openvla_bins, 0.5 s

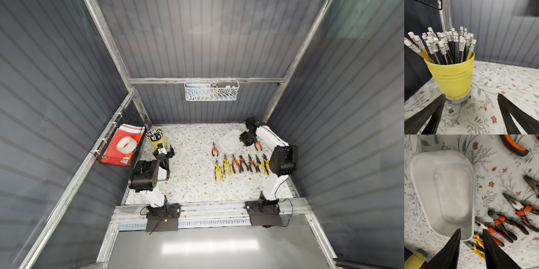R 315 67 928, -9 46 88, 60 73 -32, 35. L -288 100 915, -25 -63 73, 96 -22 14, 89. Camera 884, 0 -64 -77

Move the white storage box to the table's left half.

127 144 160 128 125 124 99 128 128 128 128 128 128 255
